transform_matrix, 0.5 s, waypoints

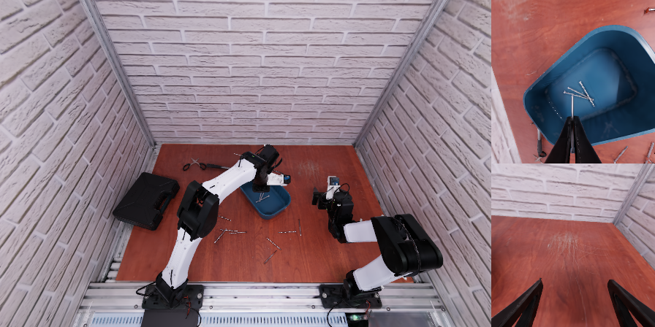R 386 -297 91, 93 -9 -36, -6 -99 10, 89. L 399 -20 107, 27 -21 -94, -96 5 -28, 2. Camera -115 71 882, 64 -1 -77, -1 -100 1
right matrix: 0.366 -0.055 0.929 0.386 0.072 -0.994 -0.087 -0.297 0.928 0.099 -0.360 0.091; gripper: 0.089
left matrix: -0.106 -0.958 0.267 0.399 -0.977 0.049 -0.209 -0.020 0.187 -0.282 -0.941 0.107; gripper: 0.002

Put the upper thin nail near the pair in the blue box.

right matrix: 0.366 -0.056 0.929 0.386 0.071 -0.994 -0.088 -0.297 0.928 0.098 -0.359 0.091
left matrix: -0.175 -0.957 0.232 0.380 -0.975 0.136 -0.175 0.013 0.136 -0.257 -0.957 0.146; gripper: 0.028
